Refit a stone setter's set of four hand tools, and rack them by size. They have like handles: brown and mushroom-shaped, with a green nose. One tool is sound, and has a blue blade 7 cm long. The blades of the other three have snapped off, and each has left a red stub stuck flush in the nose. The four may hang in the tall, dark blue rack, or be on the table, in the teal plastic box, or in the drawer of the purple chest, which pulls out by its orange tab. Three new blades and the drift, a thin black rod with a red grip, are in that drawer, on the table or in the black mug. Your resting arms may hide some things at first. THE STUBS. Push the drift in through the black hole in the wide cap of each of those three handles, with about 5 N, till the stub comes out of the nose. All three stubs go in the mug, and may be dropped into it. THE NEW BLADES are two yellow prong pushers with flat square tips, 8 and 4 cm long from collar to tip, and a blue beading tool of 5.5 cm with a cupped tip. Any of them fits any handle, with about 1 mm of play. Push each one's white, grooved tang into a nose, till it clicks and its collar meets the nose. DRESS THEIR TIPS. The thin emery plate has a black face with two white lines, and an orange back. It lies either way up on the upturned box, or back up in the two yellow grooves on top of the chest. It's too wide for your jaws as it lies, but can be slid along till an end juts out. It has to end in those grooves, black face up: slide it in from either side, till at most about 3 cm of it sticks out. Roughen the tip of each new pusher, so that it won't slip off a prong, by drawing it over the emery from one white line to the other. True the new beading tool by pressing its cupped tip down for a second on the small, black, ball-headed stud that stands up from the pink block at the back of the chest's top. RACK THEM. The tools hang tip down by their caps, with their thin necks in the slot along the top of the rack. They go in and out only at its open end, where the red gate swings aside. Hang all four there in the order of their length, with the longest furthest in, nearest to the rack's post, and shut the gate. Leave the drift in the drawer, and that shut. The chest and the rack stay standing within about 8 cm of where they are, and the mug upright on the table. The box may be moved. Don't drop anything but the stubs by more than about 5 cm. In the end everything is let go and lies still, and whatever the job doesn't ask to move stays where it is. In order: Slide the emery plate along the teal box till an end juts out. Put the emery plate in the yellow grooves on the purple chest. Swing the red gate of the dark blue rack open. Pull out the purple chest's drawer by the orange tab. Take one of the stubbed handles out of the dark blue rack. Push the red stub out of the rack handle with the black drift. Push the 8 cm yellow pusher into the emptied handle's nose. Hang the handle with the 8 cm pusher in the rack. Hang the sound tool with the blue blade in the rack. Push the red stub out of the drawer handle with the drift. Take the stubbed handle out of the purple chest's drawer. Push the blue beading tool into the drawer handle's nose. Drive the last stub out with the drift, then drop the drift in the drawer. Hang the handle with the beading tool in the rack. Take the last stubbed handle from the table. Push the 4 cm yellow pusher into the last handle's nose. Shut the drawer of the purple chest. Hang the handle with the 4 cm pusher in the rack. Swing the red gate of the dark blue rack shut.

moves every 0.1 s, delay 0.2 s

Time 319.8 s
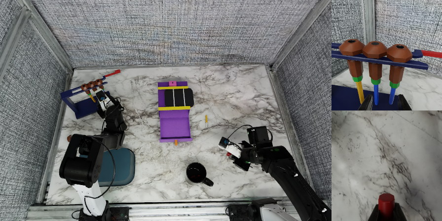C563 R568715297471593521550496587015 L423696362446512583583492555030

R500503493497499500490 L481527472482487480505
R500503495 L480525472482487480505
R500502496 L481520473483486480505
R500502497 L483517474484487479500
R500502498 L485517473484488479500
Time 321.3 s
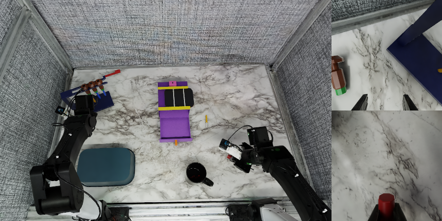C563 R568716295471594517549499587015 L402708334456584532534482592042

L494521467481490477500
L495519467481490477506
L497516470483491479506
L500513475486494483500
L504514482489497488500
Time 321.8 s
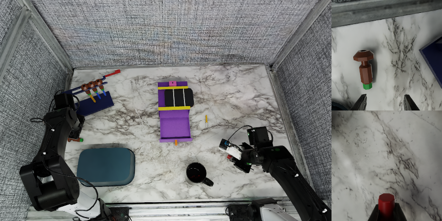C563 R568716295471594517549499587015 L395712325476596513515491598047

L506516488491499491500
L505517492493500494500
L502516494494500495500
L501515494495500496500
L501516493495500497500
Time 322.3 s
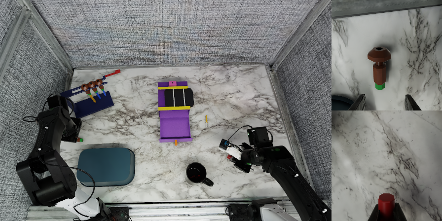C563 R568716295471594517549499587015 L395715321484599506511495599047

L501517493495500497500
L501518493494500497500
L502515494495501497500
L502513494495501497500
L503510494495501498500
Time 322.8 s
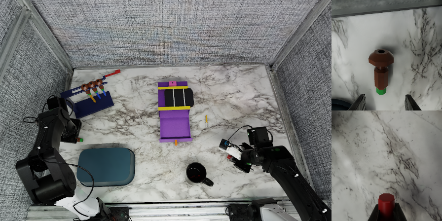C563 R568716295471594517549499587015 L394718321486599505510496599047

L503510493495501498500
L503510493495501498500
L503510493495501498500
L502509494495501498500
L502506495496501499500
L501502496
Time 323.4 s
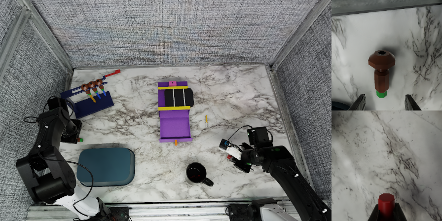C563 R568716295471594517549499587015 L394720321487599504510498600047

L501499497
L501499498
hold
hold
hold
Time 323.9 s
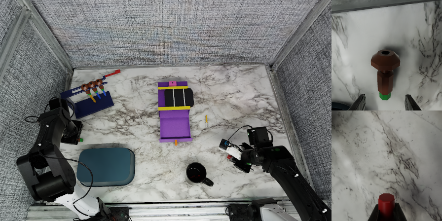C563 R568716295471594517549499587015 L394721320488599501510500599047

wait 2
L499505501
L498510501
L497513501
L497512502
L496511503
L496511503
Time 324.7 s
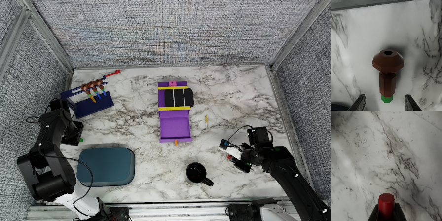C563 R568716295471594517549499587015 L395723319488599500511501599047

L496512502
L496513502
L495513502
L495510502
L495507502
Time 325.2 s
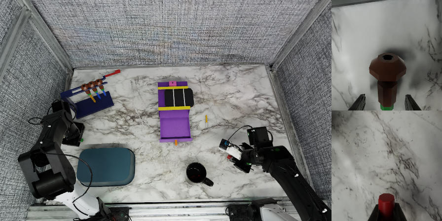C563 R568716295471594517549499587015 L395726319488599500511501599047

L496504502
L496504502
L496504501
L497504501
L497503501
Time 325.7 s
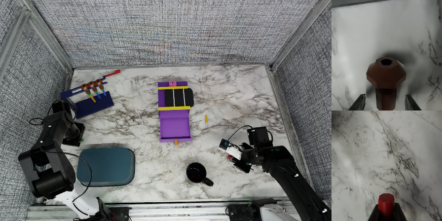C563 R568716295471594517549499587015 L394727319488599501511500599047

L498502501
hold
hold
hold
hold
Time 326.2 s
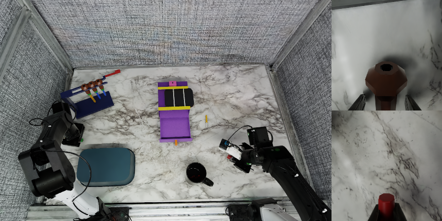C563 R568716295471594517549499587015 L394728320488599501510500599047

L500499499500501500460
L500499499500501500460
L500499499500500500472
L500499500500500500481
L500499500500500500481
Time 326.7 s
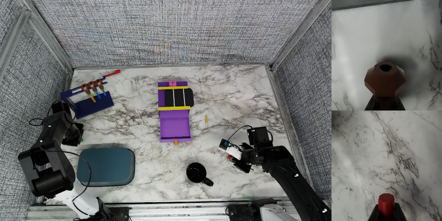C563 R568716295471594517549499587015 L393728320488599501511500599019

L500499500501500500481
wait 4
L502484500
L503470500
L503461502
L506450504503501501490
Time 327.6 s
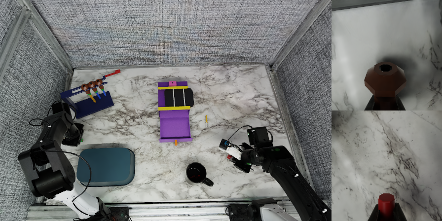C563 R568716295471594517549499587015 L394727319488599500511501599020

L511446503505503502490
L515449498504503502490
L520450496504504502490
L523450497504505502490
L524450496504505503490
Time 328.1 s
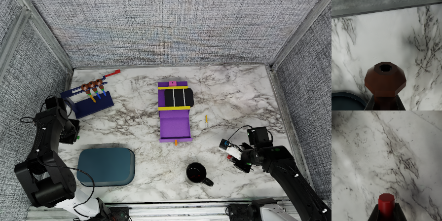C563 R568716295471594517549499587015 L396711318486599505513497599020

L526451495505506503490
L527453493506506504490
L529455492506506503490
L533460491508506504490
L536465490509507504490
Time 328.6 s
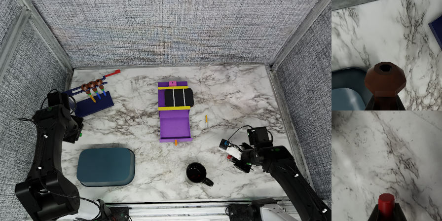C563 R568716295471594517549499587015 L406696316484598511523493597020

L538470489509507505490
L539480487508507505490
L540488487508507505490
L540492487509507504490
L540492490511507504490
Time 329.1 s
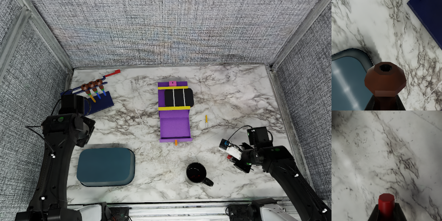C563 R568716295471594517549499587015 L422687311481595523538486591020

L540490493513506504490
L540491495514506505490
R492492501499499506490 L540492495514506504490
R483484502499498511490 L539492495514505504490
R475476503498498516490 L538491495515505504490
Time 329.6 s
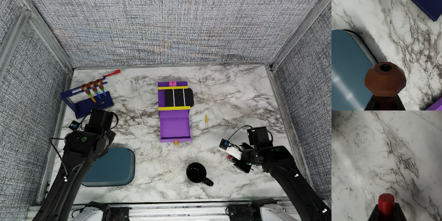C563 R568716295471594517549499587015 L440687305480591535554480582020

R470469504499497518490 L539491495515505503490
R469467504498497519490 L539491494515504503490
R468468502497498520490 L539491494515504503490
R467468501497497520490 L539491494515504503490
R466467500497497521490 L539492494514504503490
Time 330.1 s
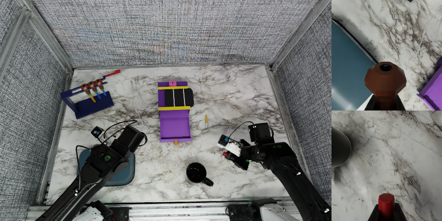C563 R560708297454587515546509588015 L458686300482585550568474569020

R467466500497497521490 L539493495514504503490
R467465501497497521490 L540493495514505502490
R467464501497496521490 L541491494514505502490
R467464502497496521490 L542489494515506501490
R467463502497496522490 L544488494515506501490
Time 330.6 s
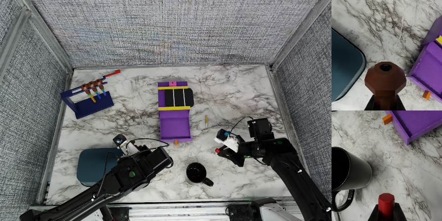C563 R549698298435575512540521589015 L474687295484577562579472555020

R467463503498497522490 L546485495515506500490
R467461504499497522490 L547484495515507499490
R467460505500497522490 L547485494515507499490
R467459507500497522490 L547485492514508500490
R468458507501496522490 L547486492514508500490
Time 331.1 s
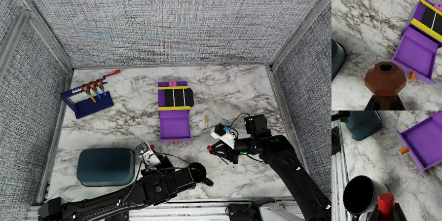C563 R539689298419559506532534589015 L491688290489567573587471539020

R468457507501496522490 L547490491514509500490
R469457507501496522490 L546494491514509500490
R469458506501496522490 L546497491513509501490
R470459505501496522490 L547502491513509501490
R471461504500496522490 L546506491512510500490
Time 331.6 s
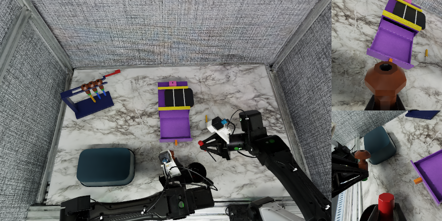C563 R528678300408539503521541589015 L508690286496557582593472524019

R472460504501497521490 L544509491512510500490
R472457505502497522490 L538512492511508500490
R473457505503497521490 L531514494509506500490
R476460505503497520490 L525515495508505500490
R481465504503498516490 L519511496506504499490
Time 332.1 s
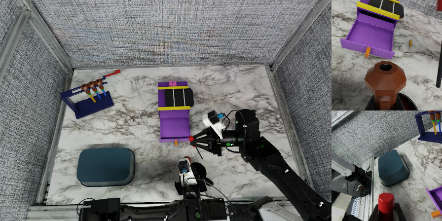C563 R518669301401517500508549587015 L521698283504549587596474510020

R489476500504499512490 L513505497505503500490
R495486496505499509490 L509500497504502500490
R499495495504500506490 L507497497504501500490
R499499495504500505490 L505497497504501500490
R499499495504500504490 L505497497503501500490
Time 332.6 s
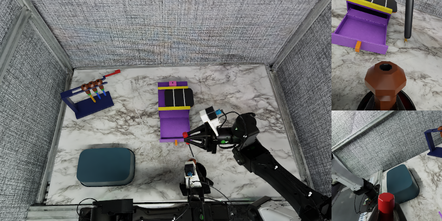C563 R514664301400505498501550586015 L525701282506546588596474507020

R499499495504500503490 L505497497503501500490
R499500495504500503490 L504498498
R499499496504500503490 L503498499
R498497497504500503490 L503497500
R498494499504500502490 L502496500
